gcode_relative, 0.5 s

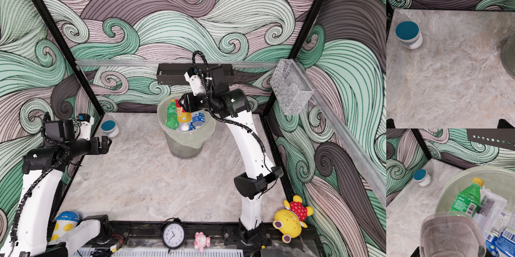R 390 -39 431, 58 62 -53, 59 -77 -25, 48. L 280 314 309, 73 -4 -69, -3 -100 3, 94. Camera -127 -71 879, 64 0 -76, 1 -100 0

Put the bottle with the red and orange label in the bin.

T1 G91 G1 X50.4 Y-16.9 Z-44.4 A-0.2 B6.1 C-6.4 S41.0
T2 G91 G1 X0.0 Y0.0 Z0.0 A0.0 B0.0 C0.0 S93.9
